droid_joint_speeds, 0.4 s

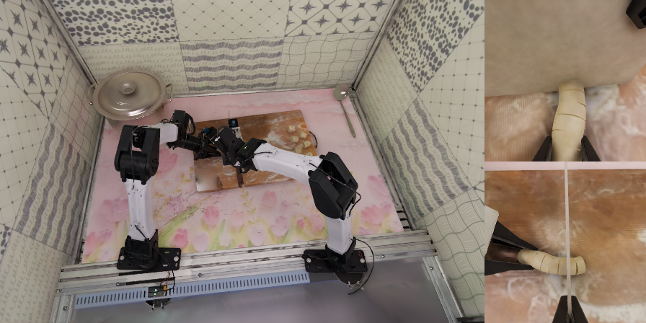R joints 53 112 86 -33 28 35, 353 32 110, 64 9 -76, 16 -99 2, 3. L joints -9 126 79 -29 59 74, 398 98 35, 0 -88 -48, -100 0 1, 23. Camera -185 20 944, 51 -1 -86, 1 -100 2

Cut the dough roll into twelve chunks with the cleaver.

[-0.15, -0.22, -0.32, 0.33, -0.31, -0.50, 1.00, 0.00, 0.00, 0.00, 0.00, 0.00, 0.00, 0.75]
